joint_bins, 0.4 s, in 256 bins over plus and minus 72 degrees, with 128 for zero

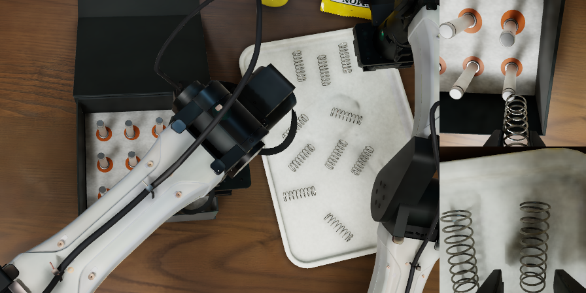R joints -9 153 142 -74 -1 -16, 523 -339 27, 9 -2 -100, 12 -99 3, 29. L joints -46 125 117 -82 0 -51, 300 -52 133, 1 1 -100, 9 -100 -1, 14. Camera 158 1 872, 24 -10 -96, 0 -99 11

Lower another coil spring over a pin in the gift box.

128 127 125 130 128 128 84 128 127 127 129 128 128 0
